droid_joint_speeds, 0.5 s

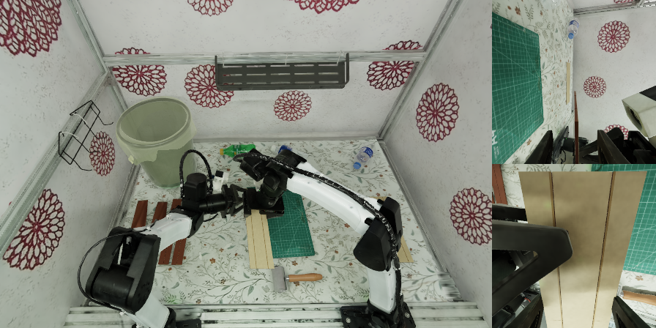R joints 45 116 113 -78 -12 47, 273 20 184, 0 26 -97, 1 -97 -26, 67. L joints -19 95 46 25 52 -66, 338 43 177, 26 -93 -25, -1 -26 97, 42. Camera -104 68 878, 64 -3 -77, -7 -100 -2

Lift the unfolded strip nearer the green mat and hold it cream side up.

[0.00, 0.00, 0.00, 0.00, 0.00, 0.00, 0.35, 0.00, 0.00, 0.00, 0.02, 0.00, -0.01, 1.00]
